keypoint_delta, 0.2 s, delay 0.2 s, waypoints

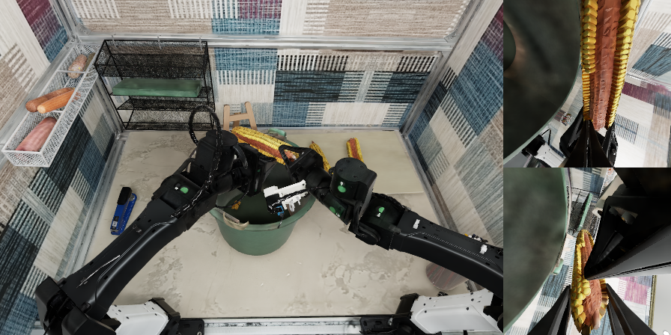R 86 535 455, -59 10 80, -27 -96 -8, 47. L 50 539 443, 71 37 61, 11 -90 42, 0. Camera 885, 1 79 62, 100 -1 0

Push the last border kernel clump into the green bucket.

R500499500494459501517543508 L498499507522472482525473484
